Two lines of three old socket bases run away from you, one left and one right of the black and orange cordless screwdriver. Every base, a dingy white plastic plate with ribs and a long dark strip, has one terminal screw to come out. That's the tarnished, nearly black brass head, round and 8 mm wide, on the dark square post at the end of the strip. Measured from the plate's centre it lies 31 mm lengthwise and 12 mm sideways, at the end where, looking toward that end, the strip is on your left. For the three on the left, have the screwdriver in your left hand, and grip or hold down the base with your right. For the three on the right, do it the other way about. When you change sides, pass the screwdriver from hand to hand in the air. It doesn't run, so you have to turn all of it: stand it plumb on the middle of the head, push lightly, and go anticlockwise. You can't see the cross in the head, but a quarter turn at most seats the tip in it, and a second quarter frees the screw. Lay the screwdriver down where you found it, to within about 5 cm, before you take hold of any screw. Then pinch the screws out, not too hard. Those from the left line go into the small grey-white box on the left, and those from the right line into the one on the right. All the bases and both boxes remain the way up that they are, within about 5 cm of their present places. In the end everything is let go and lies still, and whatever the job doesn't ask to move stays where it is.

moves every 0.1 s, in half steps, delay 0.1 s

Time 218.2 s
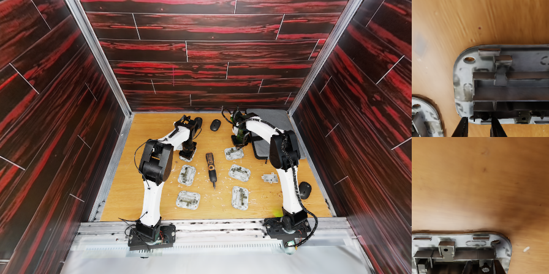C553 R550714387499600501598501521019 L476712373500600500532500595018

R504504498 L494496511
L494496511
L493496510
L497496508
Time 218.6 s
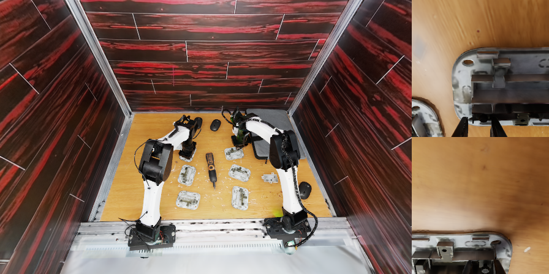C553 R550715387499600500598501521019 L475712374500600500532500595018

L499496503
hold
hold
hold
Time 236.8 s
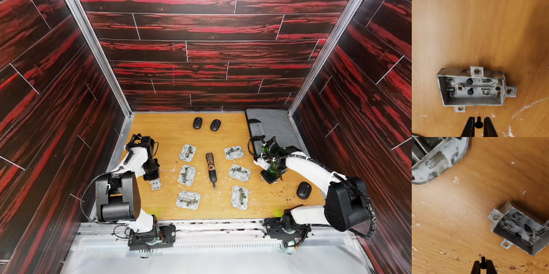C553 R581706336500600500586500551007 L434704338499600497476502597006

R521498519501522502500 L488490497507500501500
R516498517501520502500 L496498500507502501500
R516498517501518502500 L499506503505504502500
R517498519501520502500 L499512503504504500500
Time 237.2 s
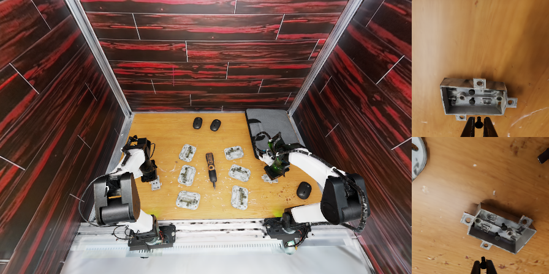C553 R585706339500600499591500542007 L432706337499600498474502597006

R510498513501514502500 L500506504504504500500
R501504506501508502500 L500502504504504500500
R497510503 L500498504
R496516502
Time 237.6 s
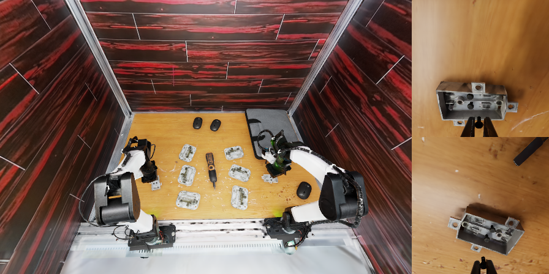C553 R587706341500600500592500538007 L432707337499600500474500597006

R497520499
R498524495
R498522490
R498516490
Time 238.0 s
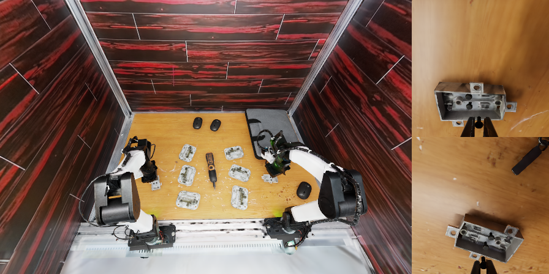C553 R587708342500600501592500538007 L432707337499600500475500597006

R498510490
R498510490
R499510487
R499510487
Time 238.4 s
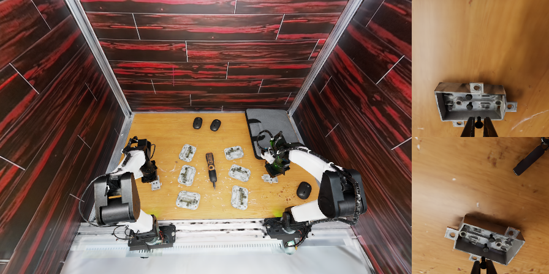C553 R587708342500600501593500538007 L432707337499600500476500597006

R497508488
R499504494
hold
hold
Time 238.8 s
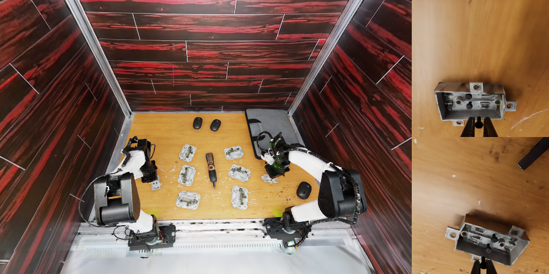C553 R587709341499600500593501536007 L432706338499600500476499597006

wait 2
R500510500500506500500 L499510498500502500500
R503522501500512500500 L498522496498504501500
R503526501500510500500 L499528498
R502526504500506500500 L498528505
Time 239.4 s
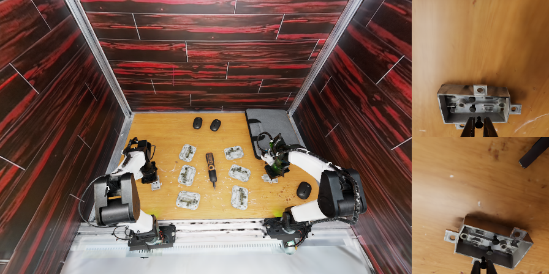C553 R587712340499600499594501533007 L432708336500600499477500597006

R501516506 L498520510
R500508509 L499516507
R501502506 L498514505
R500500504 L499512503
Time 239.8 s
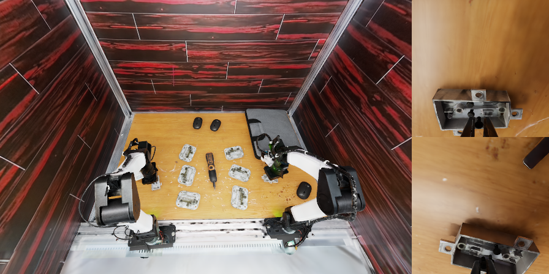C553 R587714340499600499595501532007 L432709337499600501477499597006

R501500502502502499514 L499512503498502501513
R501500502502502499513 L499512503498502501513
R501500502500500500507 L498510501498500501507
L500506500
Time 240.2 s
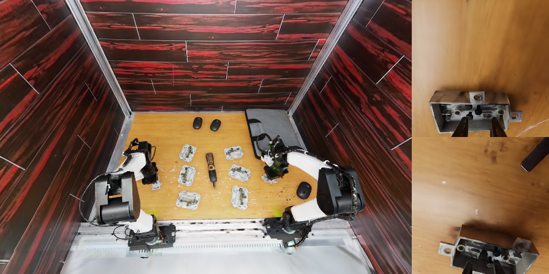C553 R587714341499600500595501531019 L432711337499600501478499597018

hold
hold
R500484500 L499484498
R500468500 L499468498
R501426502500500500511 L499428498498500501511
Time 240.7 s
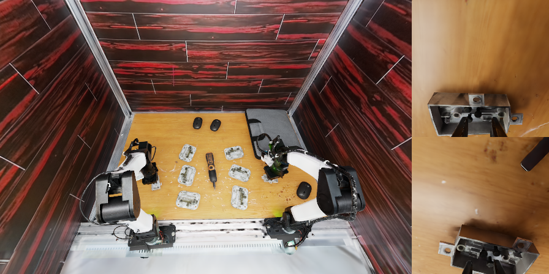C553 R587713340499600499595501531019 L432711337500600500477500597018

R500386504502500499511 L499388503501500502511
R499360503504500498516 L498358505503500501517
R502356490499500498511 L501350493503500501511
R505404476493500499506 L504396479496500500506
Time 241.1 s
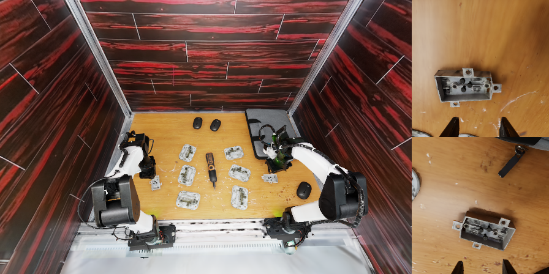C553 R586695345499600504595500531040 L431693341499600504477496597038

R506452469490500498500 L506444469493500499500
R505486467490500498500 L506478469490500498500
R504492479495500498500 L504486479
R503490488 L503486488
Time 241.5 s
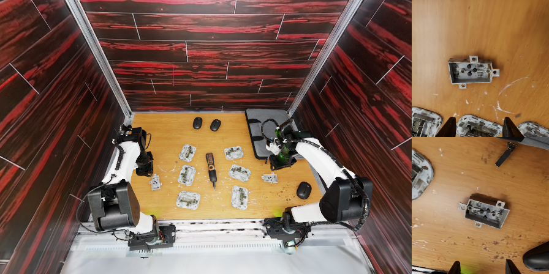C553 R586690342499600500595501531040 L432688338499600500477500597039

R502490490 L503486492
R502492495 L503486497
R501494497 L500486500
L502488504
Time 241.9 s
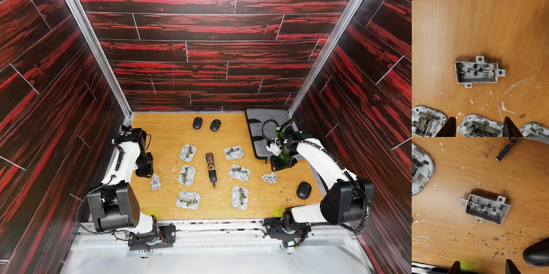C553 R586689341499600500595501531040 L432687337499600499477501597039

L501492506
L500498504
hold
hold
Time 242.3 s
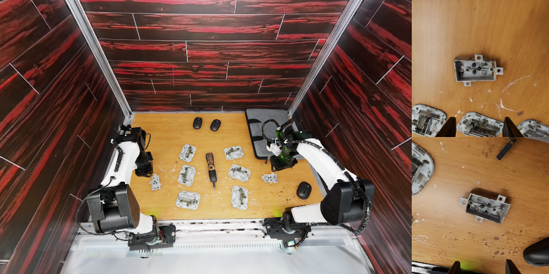C553 R586689341499600500595501531040 L432686337499600500477500597039

hold
hold
hold
hold
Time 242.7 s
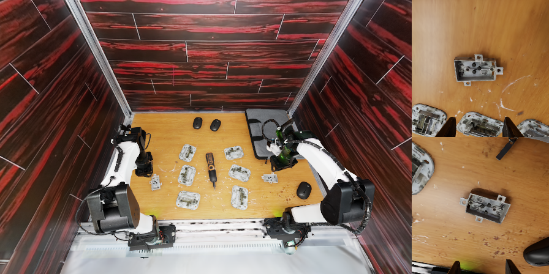C553 R586689341499600500595501531040 L432686337499600500477500597039

hold
hold
hold
hold
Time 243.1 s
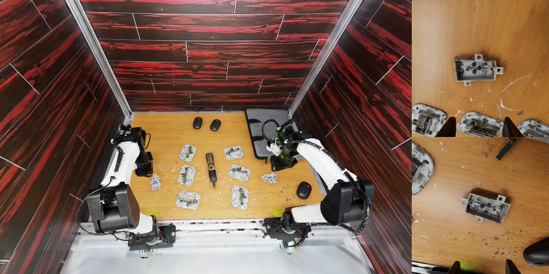C553 R586689341499600500595501531040 L432686337499600500477500597039

hold
hold
hold
hold
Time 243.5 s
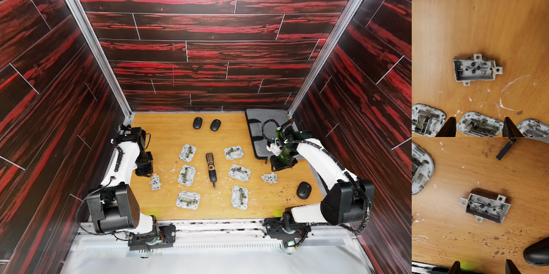C553 R586689341499600500595501531040 L432686337499600500477500597039

done
